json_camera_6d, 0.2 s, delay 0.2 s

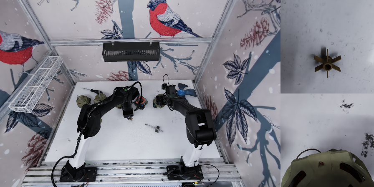R 163 45 972, -19 -2 98, 98 -9 19, 80. L -84 153 922, 1 63 77, 20 76 -62, 48. Camera 880, -1 -64 -77
{"right": {"position": [0.163, 0.045, 0.972], "rotation": [-0.082, -0.996, -0.034, 0.978, -0.088, 0.192], "gripper": 0.080}, "left": {"position": [-0.084, 0.153, 0.922], "rotation": [0.979, -0.165, 0.120, 0.204, 0.757, -0.621], "gripper": 0.048}}

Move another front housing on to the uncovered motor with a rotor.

{"right": {"position": [0.162, 0.048, 0.978], "rotation": [-0.082, -0.996, -0.032, 0.977, -0.087, 0.197], "gripper": 0.069}, "left": {"position": [-0.084, 0.153, 0.922], "rotation": [0.980, -0.163, 0.119, 0.201, 0.758, -0.620], "gripper": 0.048}}
